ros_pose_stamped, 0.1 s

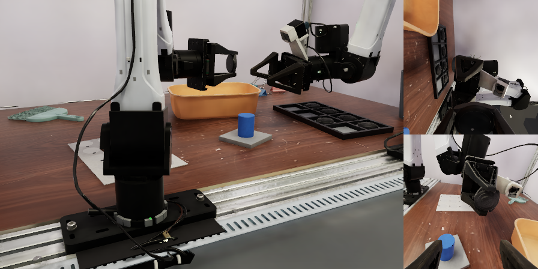R 256 -60 130, 7 100 -7, 99 -6 14, 66. L 279 15 158, 9 -99 -6, 3 -6 100, 40. Camera -429 419 266, 86 -41 -32, -43 -90 0
right_pose: {position: {x: 0.2558, y: -0.0596, z: 0.1300}, orientation: {x: -0.496, y: -0.536, z: -0.532, w: 0.429}}
right_gripper: {position: 0.0658}
left_pose: {position: {x: 0.2788, y: 0.0150, z: 0.1578}, orientation: {x: 0.727, y: 0.044, z: 0.024, w: 0.685}}
left_gripper: {position: 0.0398}

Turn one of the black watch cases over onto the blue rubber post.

right_pose: {position: {x: 0.2356, y: -0.0662, z: 0.0867}, orientation: {x: -0.516, y: -0.547, z: -0.466, w: 0.465}}
right_gripper: {position: 0.0663}
left_pose: {position: {x: 0.2699, y: 0.0168, z: 0.1547}, orientation: {x: 0.765, y: 0.034, z: 0.027, w: 0.642}}
left_gripper: {position: 0.0357}
